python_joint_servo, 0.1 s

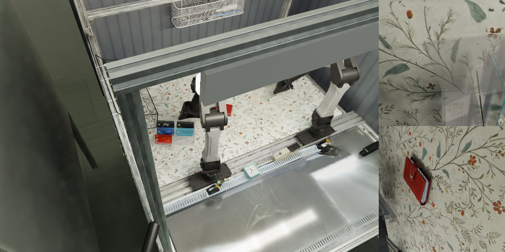R joints -10 92 54 -46 -54 9, 256 -206 116, 20 79 -58, -17 -56 -81, 0. L joints -15 96 69 -66 -20 100, 306 324 111, 4 35 -94, -90 42 12, 0. Camera -483 624 1173, 55 -24 -80, -40 -91 0
right.servo_j([-0.178, 1.606, 0.947, -0.806, -0.948, 0.154])
right.gripper.move(0.000)
left.servo_j([-0.267, 1.678, 1.203, -1.149, -0.351, 1.750])
left.gripper.move(0.000)

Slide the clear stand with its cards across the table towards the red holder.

left.servo_j([-0.290, 1.839, 1.385, -1.282, -0.325, 1.488])
